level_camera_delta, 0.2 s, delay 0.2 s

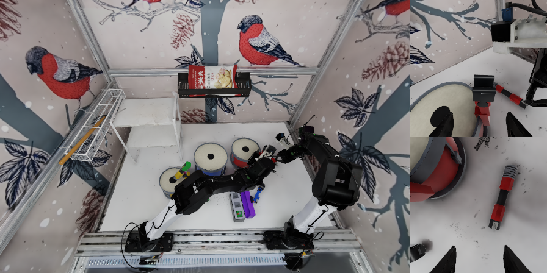R 408 767 501, -27 92 28, 86 11 49, 50. L 290 704 480, 42 26 87, 86 20 -47, 56. Camera 879, 0 76 65, 100 0 0

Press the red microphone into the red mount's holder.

R515517512493527486501 L501495500500501498501
